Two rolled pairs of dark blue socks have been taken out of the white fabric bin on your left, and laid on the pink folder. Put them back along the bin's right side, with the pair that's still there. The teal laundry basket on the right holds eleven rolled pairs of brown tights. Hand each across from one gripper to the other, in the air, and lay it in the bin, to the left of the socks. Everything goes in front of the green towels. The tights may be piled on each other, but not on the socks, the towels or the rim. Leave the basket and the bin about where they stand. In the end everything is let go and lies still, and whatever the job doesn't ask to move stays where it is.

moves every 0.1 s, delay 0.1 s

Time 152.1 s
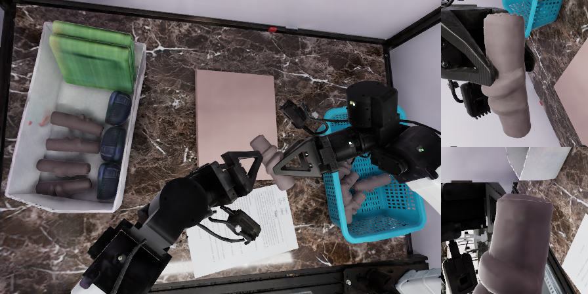C575 R548618259412533467529594517040 L534615263580535548470594483080

hold
hold
hold
L507503502499500497500
L514506505499499493500
L521508508499499489500
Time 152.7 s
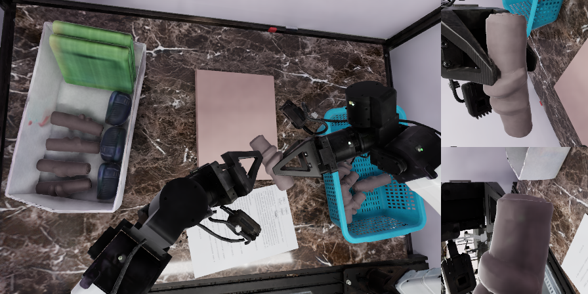C575 R548618259412533467529594517040 L535615263581533548472594483080

L524510510499498487500
L519504510500498488500
L516496510502498489500
L514491509503498491500
L513492509502498493500
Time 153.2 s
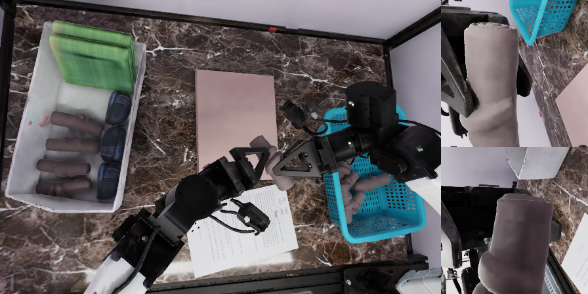C575 R548618259412534466529594517040 L542621265584526548481596480080

L513495508501498495500
L512495508501498495500
L511492509502498495500
L512489509503499495500
L511487509503499495500
